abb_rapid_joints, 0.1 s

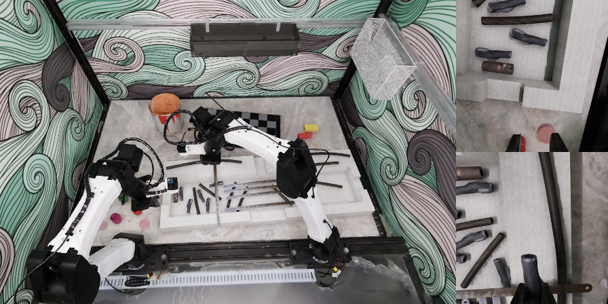R joints 48 127 115 -64 -10 -41, 309 77 120, 5 29 -95, 100 -1 5, 12. L joints -7 59 48 -73 16 72, 153 237 133, 6 -29 -96, -99 -16 -2, 22. Camera -180 21 918, 55 -3 -83, -4 -100 1
T_ROB_R: MoveAbsJ [47.6,126.7,115.2,-64.1,-9.6,-41.0], vmax, fine, tool0;
T_ROB_R: g_MoveTo 11.6;
T_ROB_L: MoveAbsJ [-7.3,58.9,47.7,-72.9,15.8,72.1], vmax, fine, tool0;
T_ROB_L: g_MoveTo 22.3;

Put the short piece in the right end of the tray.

T_ROB_R: MoveAbsJ [44.7,118.7,106.3,-61.3,-10.7,-43.1], vmax, fine, tool0;
T_ROB_R: g_MoveTo 0.0;
T_ROB_L: MoveAbsJ [-16.3,59.7,47.3,-67.3,14.2,60.0], vmax, fine, tool0;
T_ROB_L: g_MoveTo 21.3;
